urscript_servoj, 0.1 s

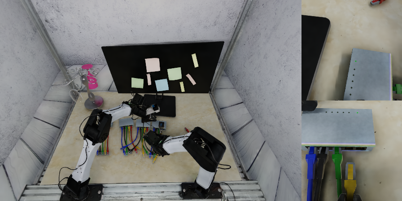R joints 50 100 41 -4 38 48, 300 -112 29, 71 -12 -69, -16 -99 2, 6. L joints -31 137 104 -24 42 44, 424 -77 56, 1 -78 -63, -100 -2 1, 14. Camera -146 -47 877, 67 -1 -74, -1 -100 -1
servoj([0.8735, 1.7445, 0.7208, -0.0676, 0.6657, 0.8447]) # right
rq_move(239) # right
servoj([-0.5465, 2.3917, 1.8124, -0.4158, 0.7366, 0.7717]) # left
rq_move(214) # left

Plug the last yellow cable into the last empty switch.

servoj([0.8430, 1.7754, 0.7377, -0.0230, 0.6547, 0.7978]) # right
rq_move(255) # right
